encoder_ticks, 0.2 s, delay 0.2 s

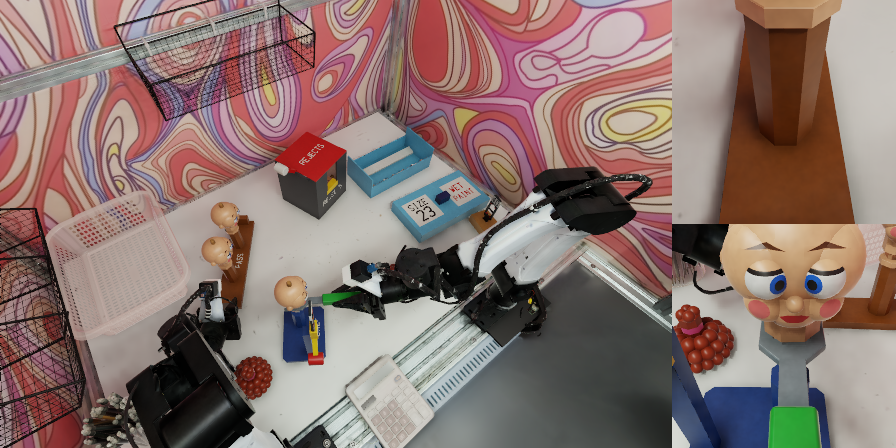R joints 65 83 26 39 6 2, 188 50 132, 50 81 -30, 85 -53 0, 20. L joints 6 102 26 40 37 23, 373 248 31, 72 -51 -46, -57 -82 1, 36. Camera -49 218 805, 48 -33 -81, -59 -81 -1
2793,2994,2344,2490,2117,2075,20,2114,3208,2344,2507,2465,2307,36

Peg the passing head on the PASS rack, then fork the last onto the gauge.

2794,3013,2346,2491,2118,2082,0,2114,3208,2344,2507,2465,2307,0
